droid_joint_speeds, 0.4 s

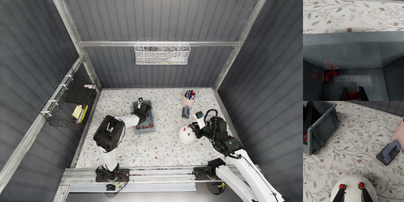R joints 15 38 36 -31 -13 -7, 235 -195 195, 71 45 -55, 52 -85 -3, 22. L joints -30 106 60 2 -26 -24, 443 135 72, 77 6 -63, 8 -100 2, 18. Camera -139 62 887, 64 0 -77, -2 -100 -1

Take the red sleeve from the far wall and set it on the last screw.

[0.14, 0.21, -0.17, 1.04, -0.49, 0.29, 0.77, 0.02, -0.46, 0.26, -0.77, 0.66, -0.16, 0.87]
